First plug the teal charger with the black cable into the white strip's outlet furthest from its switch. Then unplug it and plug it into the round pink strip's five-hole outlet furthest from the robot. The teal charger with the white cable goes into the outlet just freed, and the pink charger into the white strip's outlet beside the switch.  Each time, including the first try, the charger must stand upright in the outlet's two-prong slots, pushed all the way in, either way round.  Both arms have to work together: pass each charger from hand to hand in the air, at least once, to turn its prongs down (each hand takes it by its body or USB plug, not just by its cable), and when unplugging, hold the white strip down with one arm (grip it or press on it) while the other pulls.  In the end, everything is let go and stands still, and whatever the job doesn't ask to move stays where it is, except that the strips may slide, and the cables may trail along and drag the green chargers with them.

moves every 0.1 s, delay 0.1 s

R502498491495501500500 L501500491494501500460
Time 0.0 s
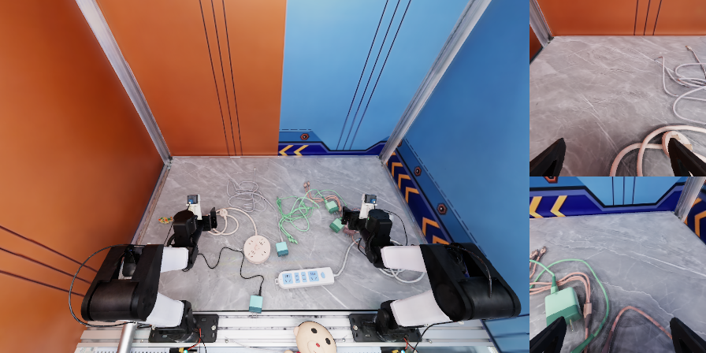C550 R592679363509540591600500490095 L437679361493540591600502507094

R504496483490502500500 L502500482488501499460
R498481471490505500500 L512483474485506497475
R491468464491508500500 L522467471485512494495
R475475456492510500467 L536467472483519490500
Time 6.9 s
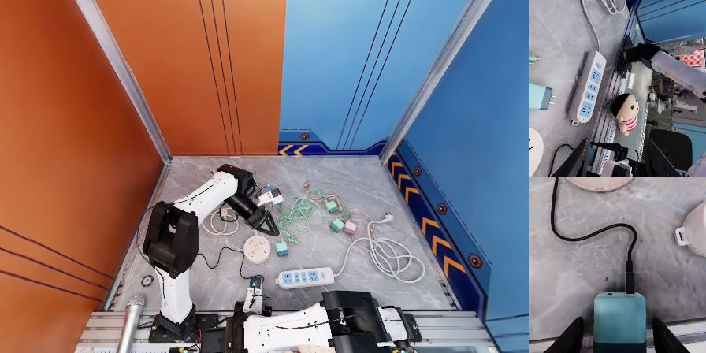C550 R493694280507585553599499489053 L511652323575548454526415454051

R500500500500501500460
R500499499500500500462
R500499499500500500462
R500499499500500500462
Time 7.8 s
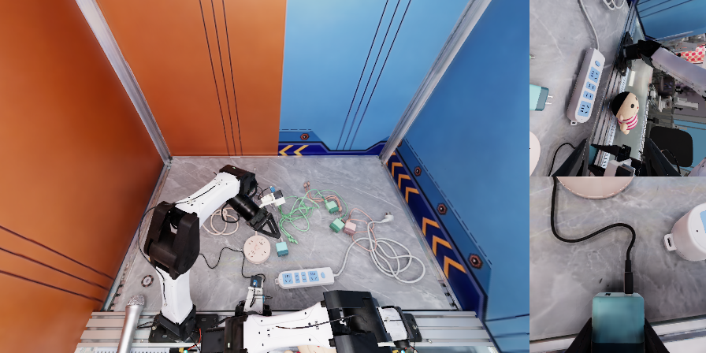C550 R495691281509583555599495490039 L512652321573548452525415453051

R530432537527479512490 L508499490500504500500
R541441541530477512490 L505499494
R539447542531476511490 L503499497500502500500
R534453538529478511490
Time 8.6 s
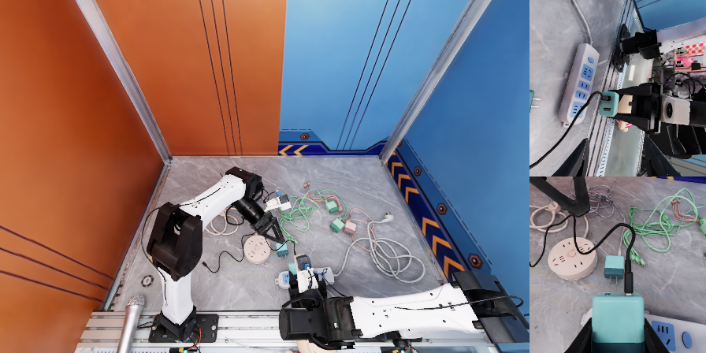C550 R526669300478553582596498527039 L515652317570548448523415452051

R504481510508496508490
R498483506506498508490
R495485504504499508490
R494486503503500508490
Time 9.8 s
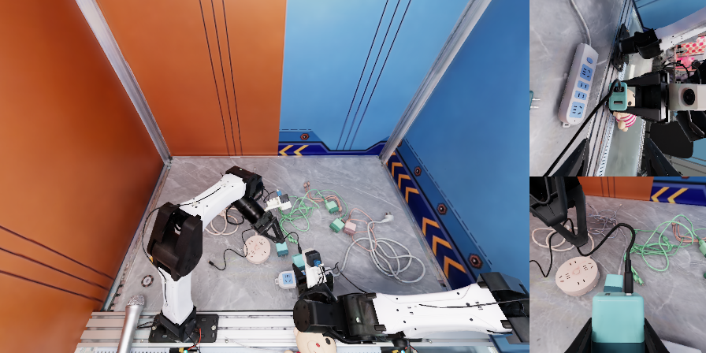C550 R528663304470544585595503532039 L515652317570548448523415452051

hold
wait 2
L510505494
L519510488
L526515483
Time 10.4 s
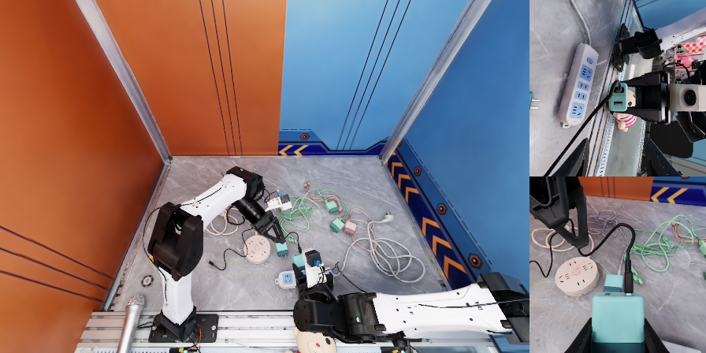C550 R528663304470544585595503532039 L517653316569549447523415452051

L526514483
L520506491501498498500
L517499495503497496500
L515496496503497495500
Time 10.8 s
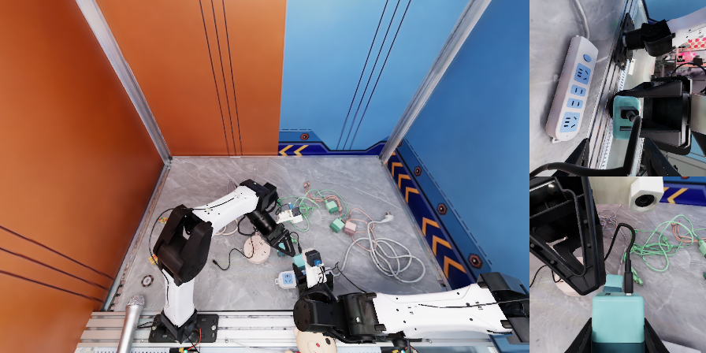C550 R528663304470544585595503532039 L523660311566550444525415453051

L513497494502497496500
L512496494501498496500
L510495495501497496500
L508493497501498496500
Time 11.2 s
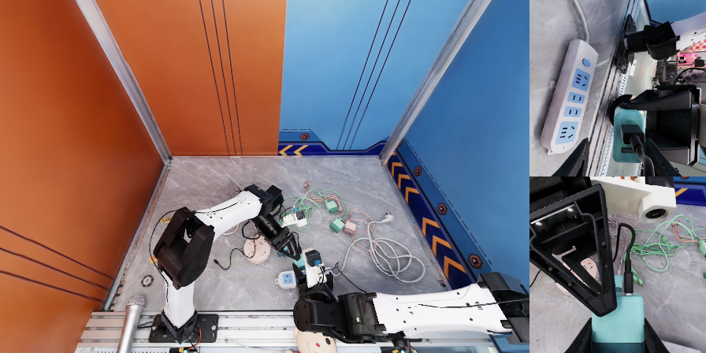C550 R528663304470544585595503532039 L527663308566551445526416453051

L507493496501498495500
L507492496502498495500
L508493494502498495500
L507492495502499495500
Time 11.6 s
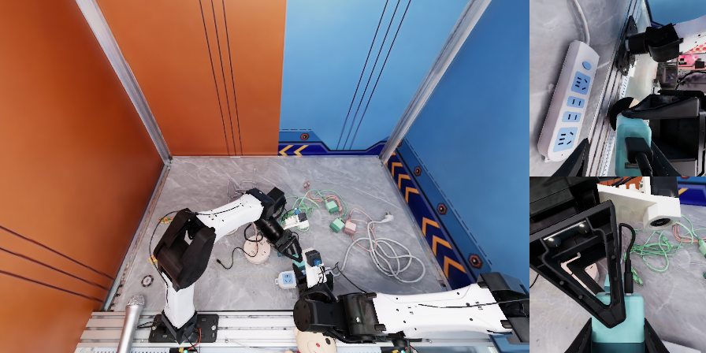C550 R528663304470544585595503532039 L529664307567551446526415454051

L505490498502499495500
L503489500502499495500
L501489500501499496460
L501489499501499496460
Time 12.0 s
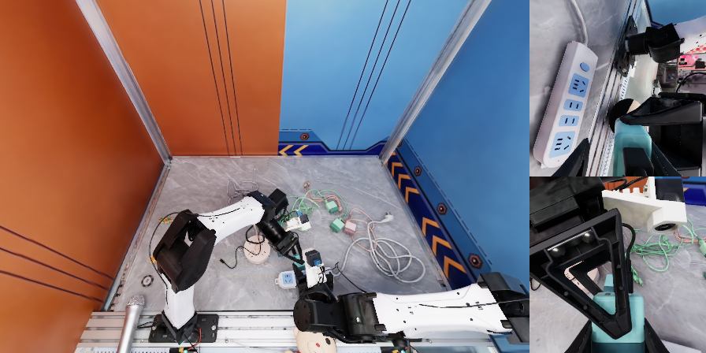C550 R528663304470545584595503532039 L530664306567550445525415454042

L500492502503498497468
R500497500 L499495503502498498476
R500497501 L499495503502498499476
R500498501 L499496502501499499476
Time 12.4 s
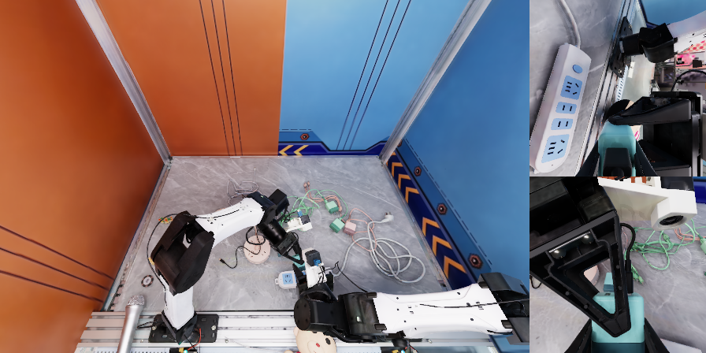C550 R528664304470545584595503532039 L531663305568549446523415453025

L499496502
L499497502
L499497502
L499498501
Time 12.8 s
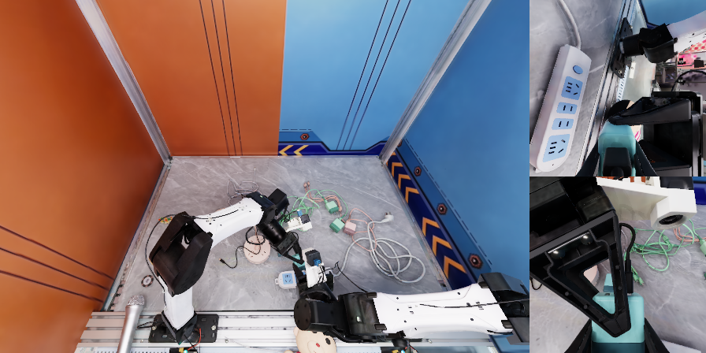C550 R528663304470545584595503532039 L531662306568549446523416452025

L499498501
L499498501
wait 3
R501501500500501500524
R501501500500501500524
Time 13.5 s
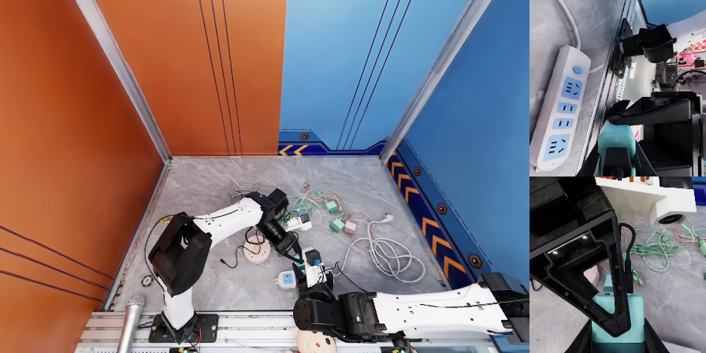C550 R528663304470544584595503532040 L531662306569549447523416451025

R501501500500501500521
L503500495
R497499499 L504500492
R497499499 L504500493
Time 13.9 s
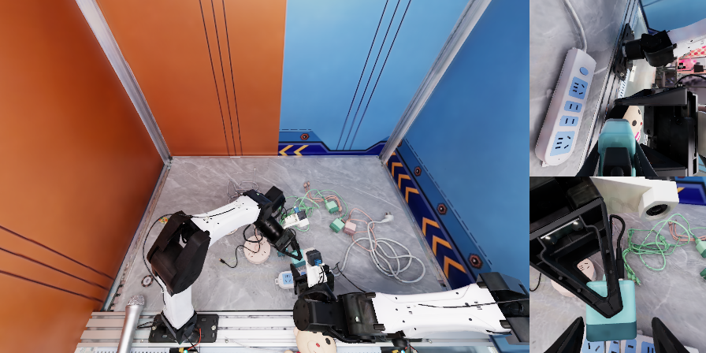C550 R529664304472544585595503530062 L529662308570549449525415453025

R508496489500501499500 L503500494
R518493480499503497500 L502500496
R522495467490499499500 L500504500507502501490
R524499462482497501500 L497509503515502503490
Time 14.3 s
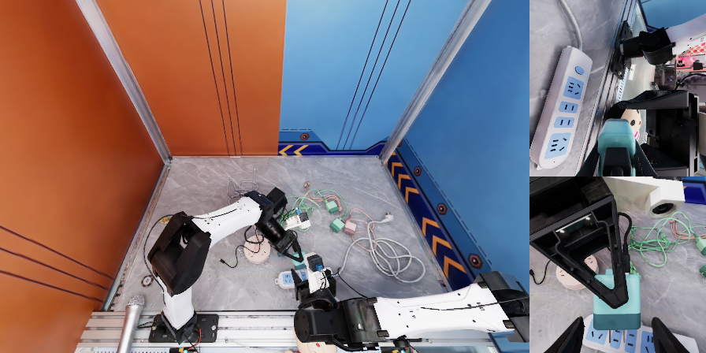C550 R529663299470546584595502532062 L530662307569549447524415452025

R530516475473492501500 L495512504524504505490
R532533487465488500500 L492515506533505506490
R536543499465489499500 L491517508538505508490
R532547499468487497500 L490519509542505508490
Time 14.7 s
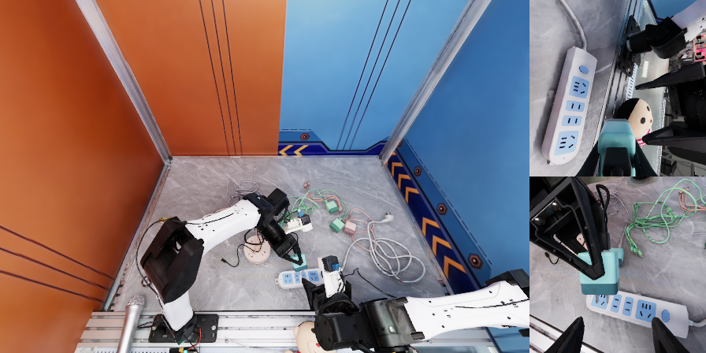C550 R541665296464564569593518532062 L529662304565561455522428434025

R519538496474487498460 L491520512543505509490
R512530495479489500460 L491519515544504509490
R504521494486491501460 L492517517545503508490
R501515495491493502477 L492516518545503507490
